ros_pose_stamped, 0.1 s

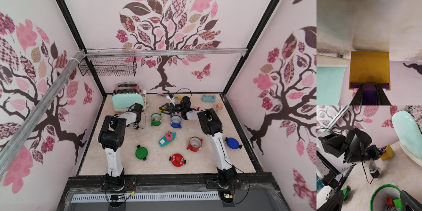R 450 36 132, -15 99 2, 81 14 -58, 84. L 415 342 66, 38 72 -58, -90 42 -6, 15. Camera -139 68 879, 65 0 -76, -2 -100 -1
right_pose: {position: {x: 0.4498, y: 0.0360, z: 0.1316}, orientation: {x: -0.594, y: -0.369, z: -0.278, w: 0.658}}
right_gripper: {position: 0.0845}
left_pose: {position: {x: 0.4155, y: 0.3415, z: 0.0664}, orientation: {x: -0.489, y: 0.741, z: 0.224, w: 0.402}}
left_gripper: {position: 0.0155}

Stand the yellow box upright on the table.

right_gripper: {position: 0.0850}
left_pose: {position: {x: 0.4051, y: 0.3523, z: 0.0593}, orientation: {x: -0.477, y: 0.745, z: 0.258, w: 0.388}}
left_gripper: {position: 0.0000}
